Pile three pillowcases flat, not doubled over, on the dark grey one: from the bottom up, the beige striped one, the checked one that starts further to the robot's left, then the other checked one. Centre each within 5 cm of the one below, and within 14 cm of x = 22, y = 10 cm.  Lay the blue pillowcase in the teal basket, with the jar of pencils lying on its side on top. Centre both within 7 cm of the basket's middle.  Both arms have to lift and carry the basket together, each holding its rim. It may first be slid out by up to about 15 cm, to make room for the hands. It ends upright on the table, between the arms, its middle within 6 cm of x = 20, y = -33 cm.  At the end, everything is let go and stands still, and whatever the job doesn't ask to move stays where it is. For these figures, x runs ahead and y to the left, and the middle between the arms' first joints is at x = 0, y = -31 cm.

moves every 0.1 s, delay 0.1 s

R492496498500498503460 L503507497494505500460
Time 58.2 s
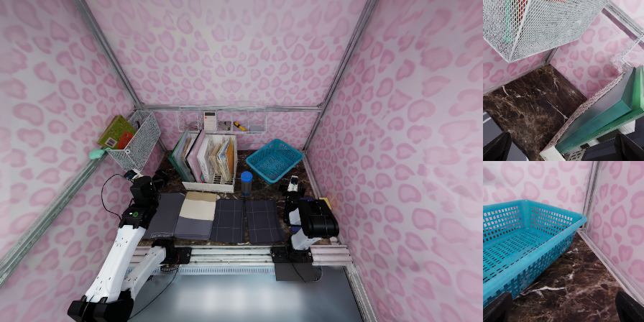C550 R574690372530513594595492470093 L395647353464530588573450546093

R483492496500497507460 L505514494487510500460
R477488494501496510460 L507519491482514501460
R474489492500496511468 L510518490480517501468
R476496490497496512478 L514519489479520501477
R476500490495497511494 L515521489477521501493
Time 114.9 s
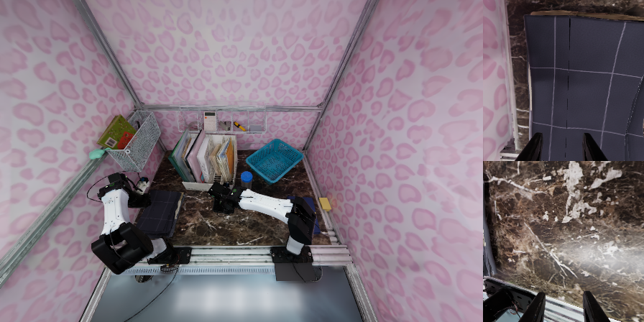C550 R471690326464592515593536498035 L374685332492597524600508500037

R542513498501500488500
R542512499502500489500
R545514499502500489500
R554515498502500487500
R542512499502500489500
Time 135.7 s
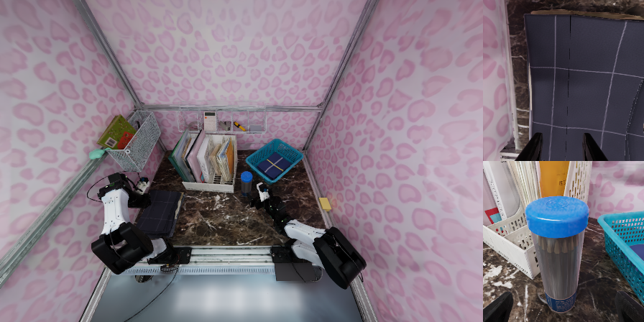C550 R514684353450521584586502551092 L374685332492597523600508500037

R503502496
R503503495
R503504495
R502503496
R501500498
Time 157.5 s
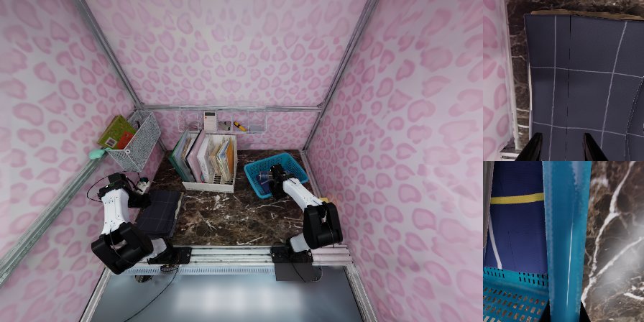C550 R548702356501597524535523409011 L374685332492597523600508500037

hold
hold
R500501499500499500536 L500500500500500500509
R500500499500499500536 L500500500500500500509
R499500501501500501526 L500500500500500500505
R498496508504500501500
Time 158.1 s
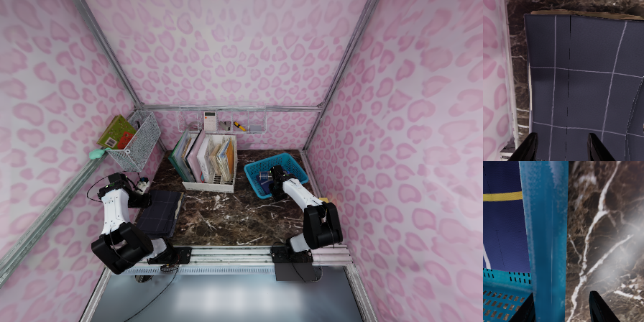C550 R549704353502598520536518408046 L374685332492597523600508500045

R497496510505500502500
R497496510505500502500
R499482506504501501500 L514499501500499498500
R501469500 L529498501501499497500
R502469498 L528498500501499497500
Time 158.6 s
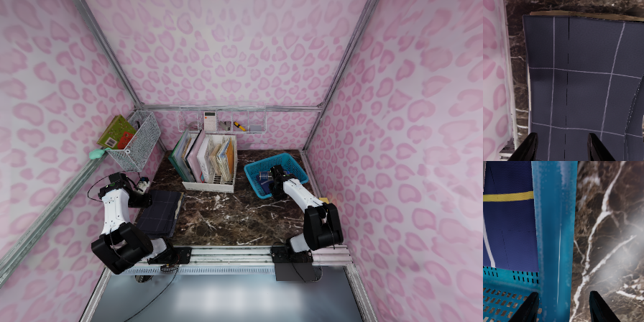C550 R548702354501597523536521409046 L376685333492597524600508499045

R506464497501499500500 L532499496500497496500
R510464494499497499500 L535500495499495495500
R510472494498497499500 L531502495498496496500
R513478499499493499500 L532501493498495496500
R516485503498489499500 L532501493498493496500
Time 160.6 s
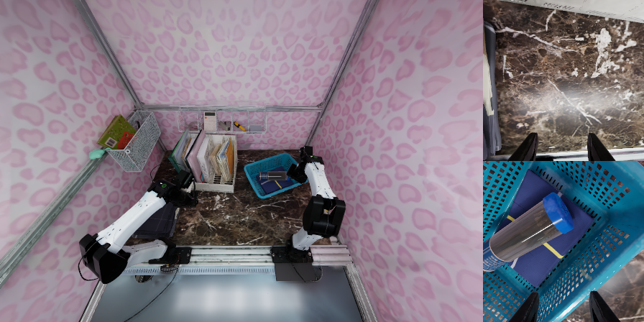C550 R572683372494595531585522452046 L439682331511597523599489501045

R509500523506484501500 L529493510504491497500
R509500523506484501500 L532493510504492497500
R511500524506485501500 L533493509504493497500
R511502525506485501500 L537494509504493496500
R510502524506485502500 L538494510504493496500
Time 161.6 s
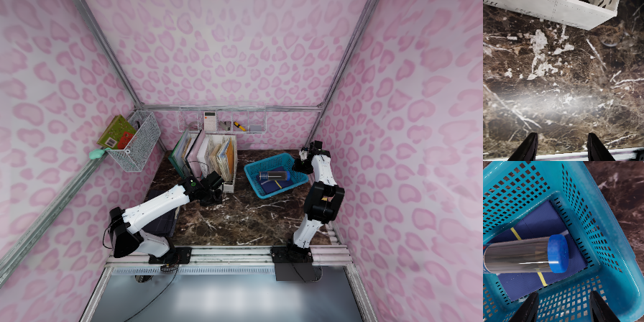C550 R582683387484591538597521489046 L472681334518595525597479509045

R507504519506488503500 L530497517505492497500
R507504522506487503500 L532497521505492497500
R510504527507485503500 L539498525506492496500
R510506527507484503500 L540501528506491496500
R510508524506483504500 L538501530507490496500
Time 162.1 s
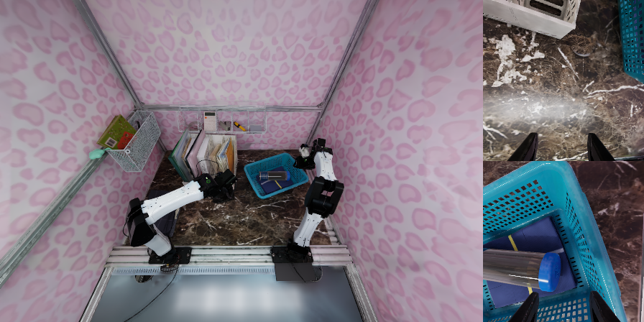C550 R585684394480589541598520504046 L484681339520594528596475514045

R508508521506484504500 L535500531507490496500
R507508520506485504500 L533501533507490497500
R506508518505485505500 L531502536507490497500
R505507516504487505500 L526502534507491498500
R505507516504487505500 L525504535507491498500
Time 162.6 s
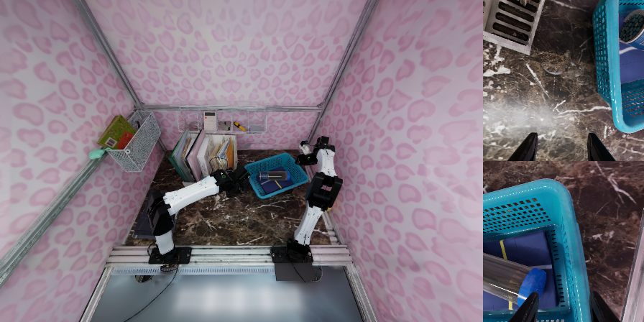C550 R590685403474586544596517524046 L500683351522591535592469523045

R504509513503488505500 L522505536507490498500
R502508511503490505500 L518503532506491498500
R500509505501493506500 L515504529505491499500
R498508500500496506500 L512503527505492499500
R499506500500498506500 L510502526505492500500
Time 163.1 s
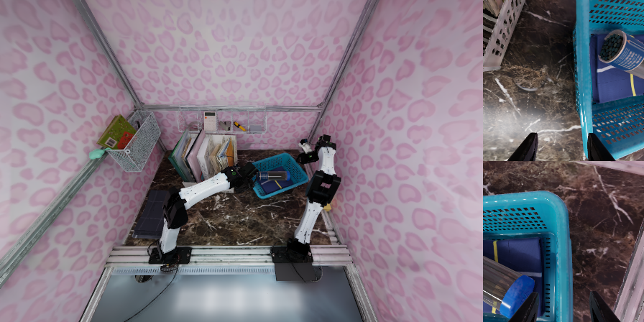C550 R591686406470585544593515534046 L509685359522589540590465527045

R499506501500499506500 L505505522504493501500
R499506501499499506500 L502505519504494502500
R500506501499500506500 L500505517503494502500
R499505501499500504500 L500504517503494502500
R499502500 L500504516503494502500
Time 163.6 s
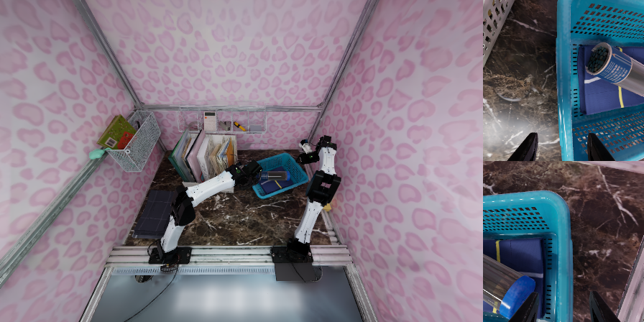C550 R591687407466583543592519535046 L513685364523587544587462530045

L498505515502495503500
L498506514502495503500
L497506513502495503500
L495506511502496503500
L494505509501496503500
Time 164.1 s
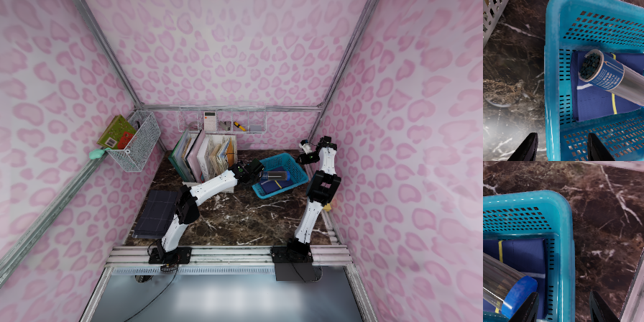C550 R591687407464583543591521536046 L516686367522586545586461532045

L493504508501497503500
L493504508501497503500
L493505507501497503500
L494505507501497503500
L495505506501497503500
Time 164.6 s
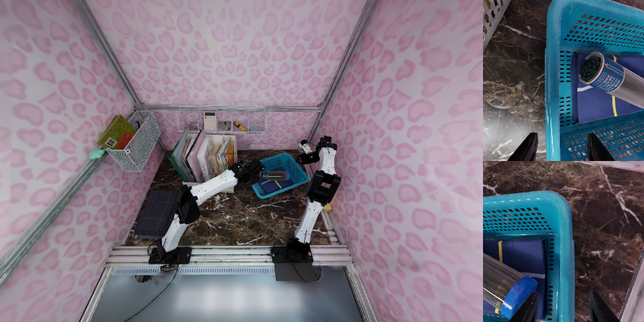C550 R591687407464583543591521536046 L515686369521586546586461533045

L496503504501498502500
L497501502
hold
hold
hold
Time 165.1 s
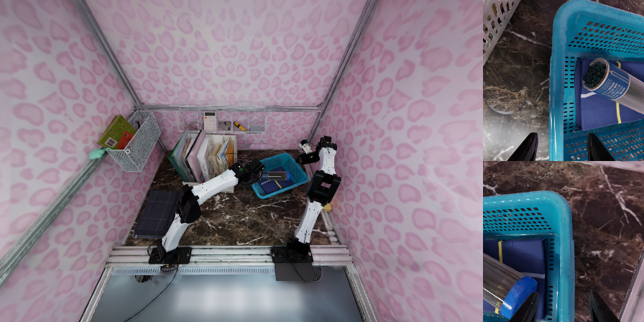C550 R591687407464583543591521536046 L514687370518586547586463534045

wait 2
R499512498496500499500 L503511500497502499500
R499522496493499498500 L506522501495503498500
R499522496493499498500 L507523500495503498500
R499524495494500498500 L509528500495504498500
R497519496497499498500 L511527498496504498500
R495518497498499498500 L511525499497504497500
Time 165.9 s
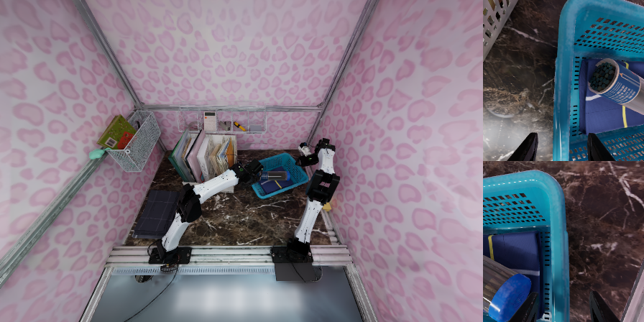C550 R592694405465586538592522533046 L514692371519588544586464536045

R495512499 L510520499497504498500
R496507501 L510517500498504498500
R496505501 L509515500499503498500
R496505500 L509515500499503498500
R495504500 L508516499499503498500
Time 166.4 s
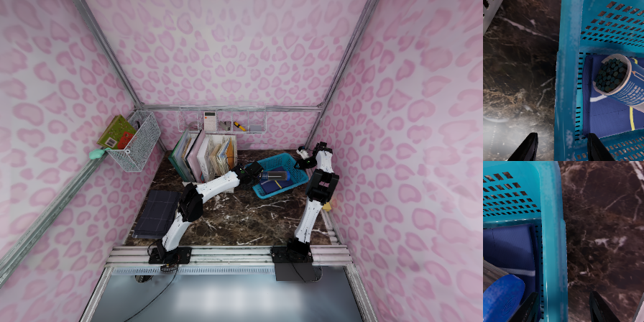C550 R591702404465587535592523533046 L515698371520588543586463535045

R495502501 L508516499498503499500
R495500501503499498500 L508517499498503499500
R495496502503499498500 L507514499498503499500
R496493502503499498500 L507510498499503498500
R496490502503499498500 L506508498499503498500
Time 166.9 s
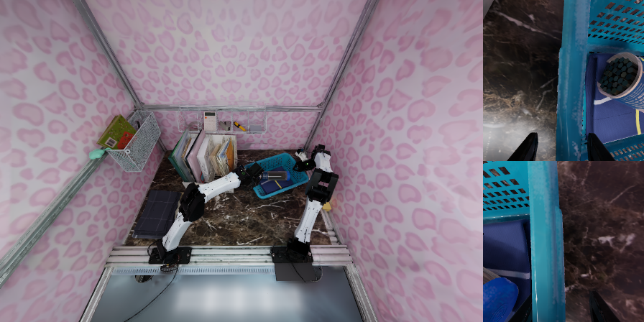C550 R591706404465587534591523533046 L516701371520588543586464535045

R496490501 L505507498499503499500
R496490500 L506504498499503498500
R496490500 L506503498499503498500
R496490500 L505504498
R498489501 L503504498
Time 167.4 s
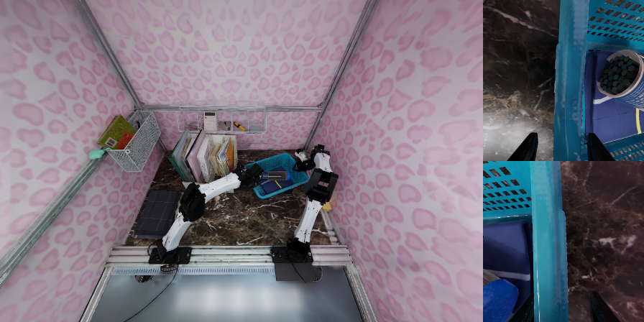C550 R590706404465587534591523534046 L517702371522588542586463534045

R500491501 L501503499
R501496500 L500502499
hold
R500502499
R501502499
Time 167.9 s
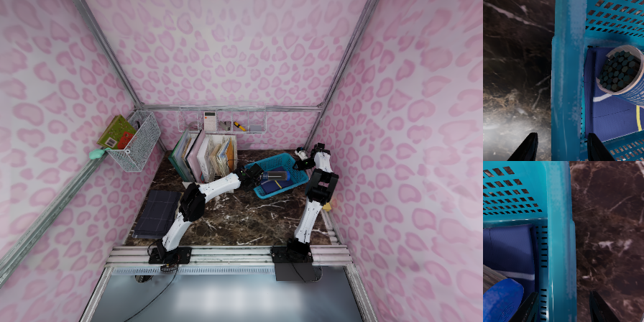C550 R590703404466587536591521535046 L517703370523588541586462533045

hold
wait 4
R500501500500500500460 L500500500500499501460
R500501500499500500460 L500500500500499501460
R500502500499500500475 L500500500500499501474
R504502502500501498488 L494503497498499503488
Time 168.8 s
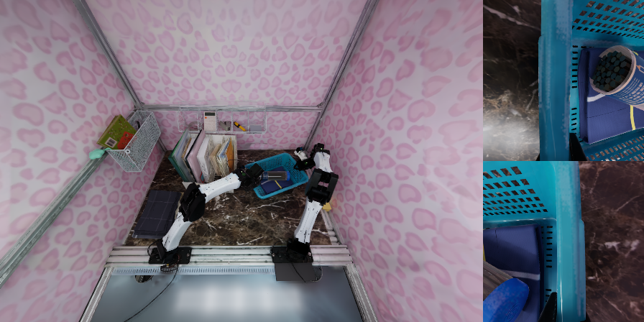C550 R588703404464586536591523535012 L519702371525587542586460533012

R505502502500501498488 L495503498499499503488
R504502502500501498488 L496502498499499502488
R503486501 L495487497
R503471500 L495472497
R501459491501502499490 L493460490499501502490
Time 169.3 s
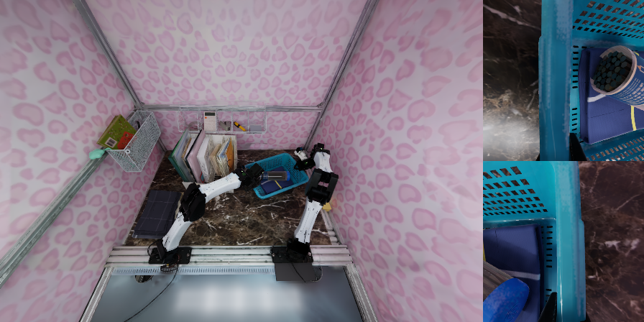C550 R588701403466588534591523534012 L519701371524588541586461534012

R498452484503502500490 L491451484
R497459476504503500490 L489458479501503501490
R497460471505503499490 L488460476502503499490
R496463470507503500490 L488462475504504498490
R496468474508502500490 L489464477505503496490
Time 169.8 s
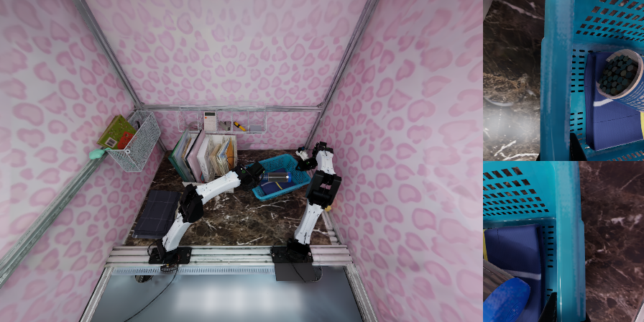C550 R587693393468590530593523529012 L515694363520591537589467533012

R496474475509502501490 L490468478505503495490
R497477475509503500490 L490472479505504495490
R497478472509503500490 L490472477506504495490
R497477471509503500490 L491471476506504495490
R497476468510504500490 L490471474506505495490
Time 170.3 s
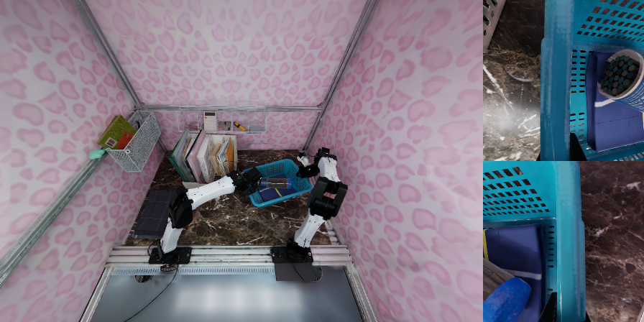C550 R584692379469590531594524525012 L511692353522591535590468529012

R496477467510504500490 L489472473506505495490
R498479479510502500490 L492474482506503495490
R497480480510502500490 L492474483505503494490
R496482478509502500490 L491476480505503495490
R496484478509502500490 L490477479505503495490
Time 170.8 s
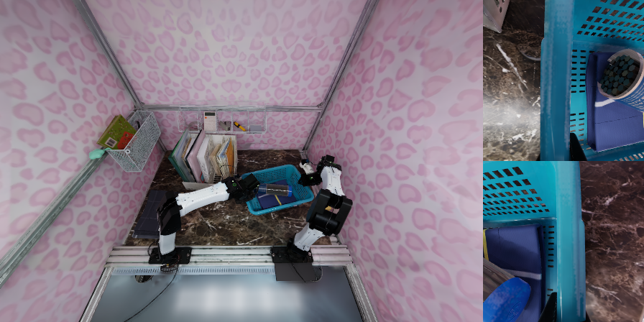C550 R582689363472590534595523519012 L508690342524591534592467523012

R494482474509502500490 L488475477505503495490
R492482473509503500490 L485476477505503495490
R493485478508502500490 L486477480504503495490
R487486478508502500490 L481477482504503495490
R483487478508503500490 L477479482504504494490
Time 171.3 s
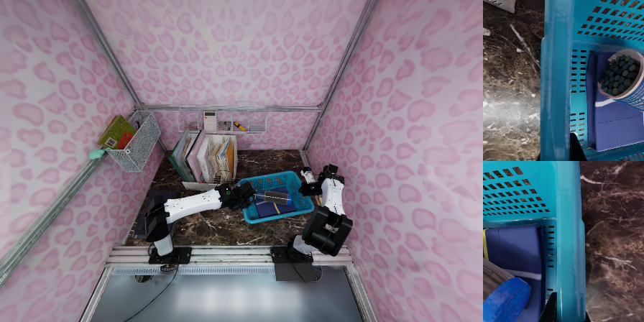C550 R578686350474590536596522514012 L503688332526591533593467518012

R486490484508503500490 L480481486504503495490
R481489485508503500490 L476480488504504494490
R477491487507503499490 L471482490503504494490
R481493491507503499490 L475484492503503494490
R478493491507504499490 L471482494503503494490
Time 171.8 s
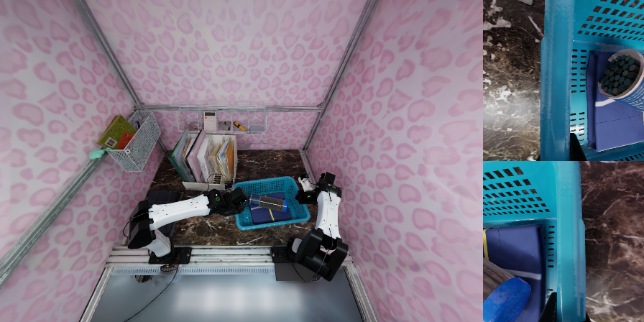C550 R570686340476589538597522510012 L494688326528590533593467513012

R475494491507504499490 L468484495503504494490
R472495489506505499490 L463487494502505495490
R472494490506505498490 L465485495503505494490
R476495493506505498490 L468486497503504494490
R478498494505505498490 L470490498502503495490
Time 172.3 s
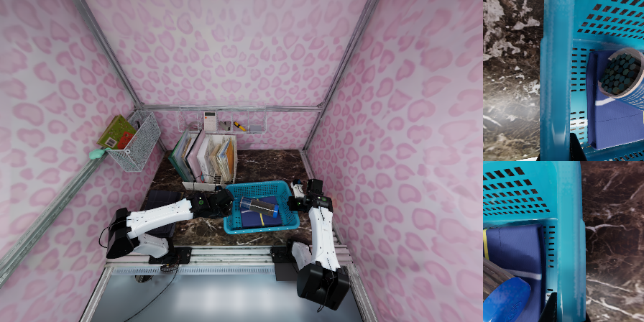C550 R558685332477588541597523505012 L481687323530590531594467507012

R481500497505504498490 L472491499502503495490
R482500500505504498490 L473492501503502494490
R483500503506503497490 L474493502503502494490
R483501503505503497490 L474493503504501494490
R484502504505504497490 L475493505505501495490
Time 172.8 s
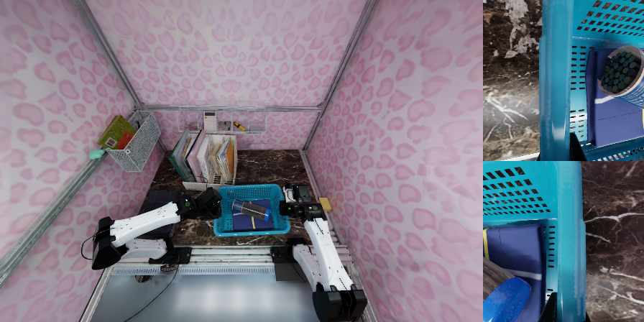C550 R547687328478588542597523503012 L470689321532591527594466503012

R485504504505504497490 L475494505505501495490
R484505504504504497490 L475496506505501495490
R484506504504504497490 L475497507505501495490
R483510505504504497490 L473501507505501495490
R482515505504504497490 L472505508505500496490
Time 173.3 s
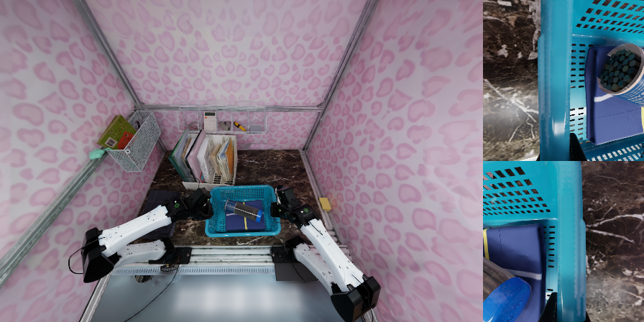C550 R537689327479588543597523502012 L460691321533591526594465501012

R486520504503504497490 L476511507505500496490
R492521504503505496490 L482512508506500496490
R498519505503504496490 L488510508506500496490
R501514505504504496490 L492506509507499496490
R505511506504503496490 L495503510507499496490
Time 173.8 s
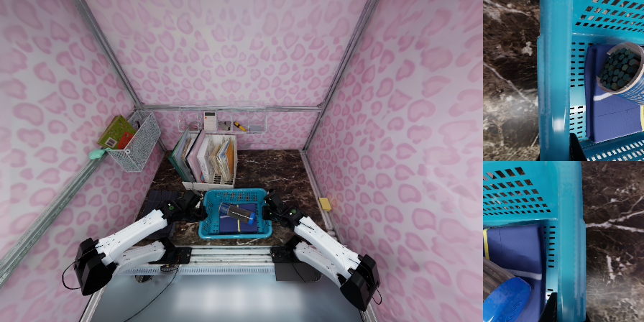C550 R529697327478588543597524501012 L452698320534591524594465501012

R507510506504503495490 L497502509507499496490
R508510506504503495490 L498502509507499496490
R508510505503503495490 L499502508507498496490
R509510505503503495490 L499502508507499496490
R509512503502503495490 L499504507505499496490
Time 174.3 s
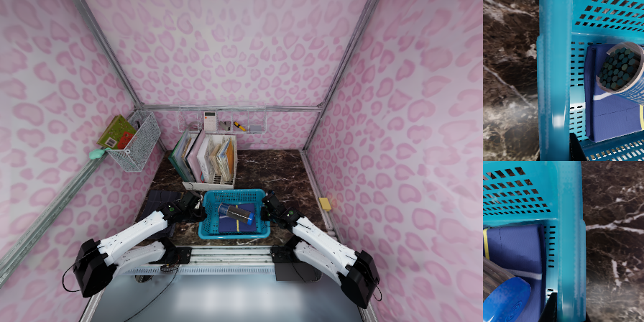C550 R528700328478587545597523502012 L451702321534590526593464500012

R509513502501503495490 L499504506504499496490
R510511500500503495490 L500503504504499497490
R510510500500503495490 L500502503503499497490
R510509500500503495490 L500502503503499497490
R510509499500503495490 L500502503503499497490
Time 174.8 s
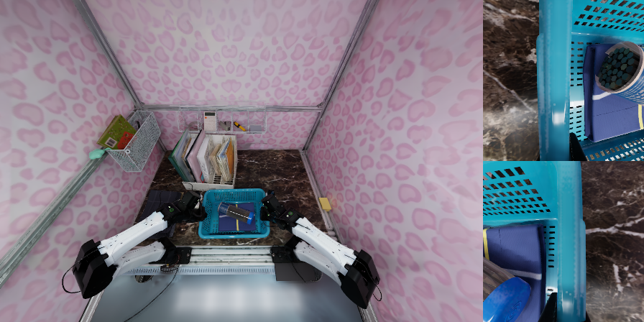C550 R528701328478586546597524502012 L451702322535590527593464499012

R510509499500503495490 L500502503503499497490
R510509499500503495490 L500502503503499497490
R511509500499503495490 L500502503503499497490
R510507500500503495490 L500503503503499497490
R509504499500502495490 L500503502503499497490
R509504499500502495490 L500503502503499497490
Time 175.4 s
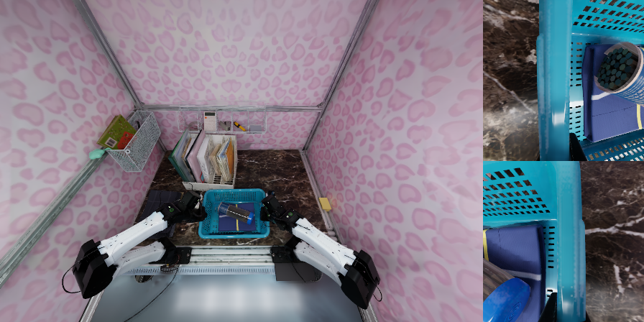C550 R528702328478585547597525501012 L451702322535590527593464499012

R509503499500502495490 L500503502503499497490
R509503499500502496490 L500503502502499497490
R508503500500502496490 L500503502502499497490
R508503500500502496535 L500503502502499498535
R507502500500501496535 L499503502502499498535
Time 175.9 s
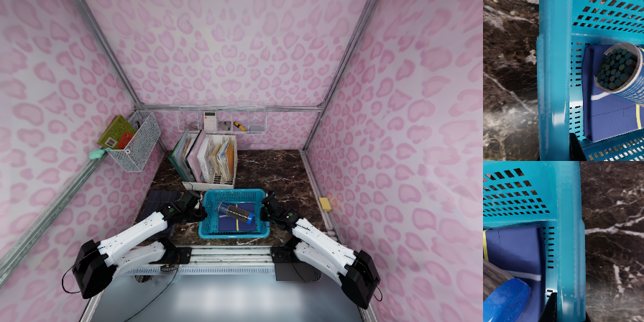C550 R529702329481585548598522500020 L451702323535589528593463499020

R503501499499500498526 L499503502502499498526
R490497498498497505500 L503496504504499496500
R486497498497496507500 L507492506505500495500
R486497497497496507500 L506492506504500496500
R489487492497496507500 L501485501503501497500
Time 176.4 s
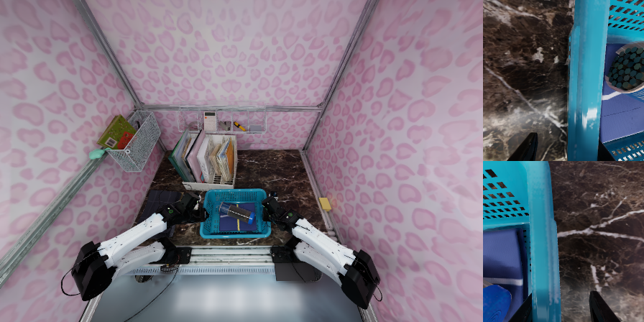C550 R534704329489586550599514496046 L450704322535589529593463501046

R491477487498496507500 L495477495
R494467482499496507500 L490467490
R496462479499497506500 L488462487
R497461477499497506500 L485463484498502501500
R499463476498498504500 L483466480496502502500
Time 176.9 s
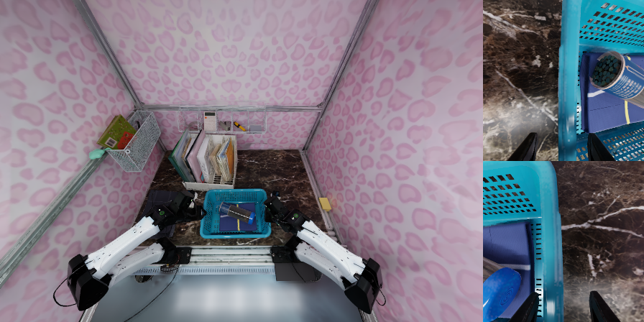C550 R534695325487586549599516498046 L447693322538586534592460500046

R499476482498499504500 L487479482495503503500
R497487488497499504500 L492490485495503503500
R496495493498500504500 L496499488495503503500
R492494496499499505500 L498499492497503501500
R490493499500499506500 L500497495498503500500
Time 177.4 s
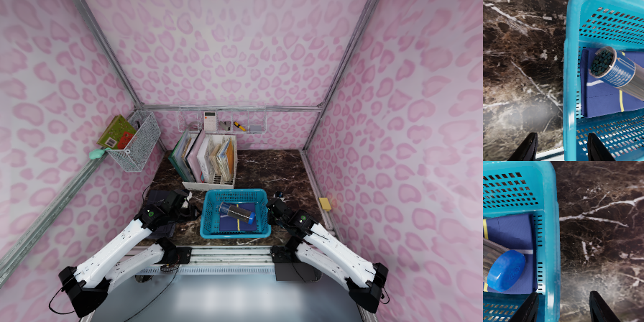C550 R537689320488587547599514498046 L443687319536587533592461501046

R488492500501498507500 L501496496499503500500
R489493500501498507500 L501495497
R490494500501498506500 L502496499
R492496500501499505500 L501499499
R494497501501499503500
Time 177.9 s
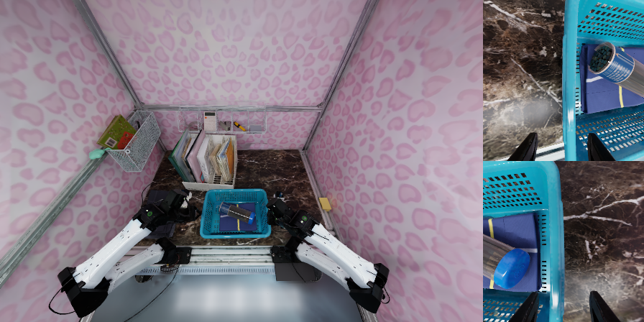C550 R535687319485587547598518498046 L443686318537588532592461500046

R496498501
hold
hold
hold
hold
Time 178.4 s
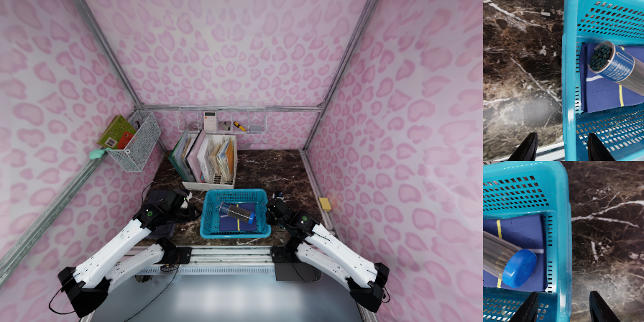C550 R534687320483586548598520499046 L443686317537588531592461499046

hold
hold
hold
hold
hold
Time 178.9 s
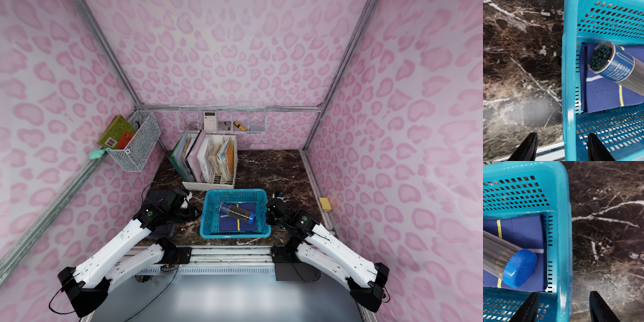C550 R534687319483586548598520499046 L443686317537588531592461499046

hold
hold
hold
hold
hold
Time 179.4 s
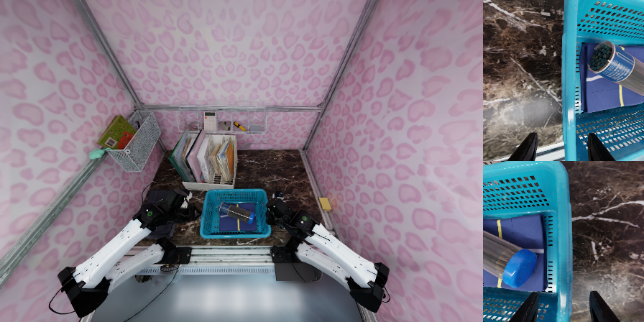C550 R534687319483586548598520499046 L443686317537588531592461499046

done
